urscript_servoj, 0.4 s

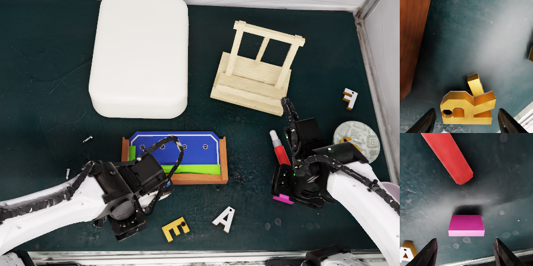R joints 14 72 41 -58 -1 32, 175 -262 61, 0 0 -100, -32 -95 0, 67. L joints -54 89 47 -47 0 11, 142 112 30, 1 0 -100, -91 -42 -1, 75. Camera -5 5 860, 38 -7 -92, -3 -100 7
servoj([0.2400, 1.2585, 0.7071, -1.0188, -0.0091, 0.5607]) # right
rq_move(73) # right
servoj([-0.9462, 1.5570, 0.8175, -0.8262, -0.0035, 0.1947]) # left
rq_move(52) # left

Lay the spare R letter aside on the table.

rq_move(211) # left
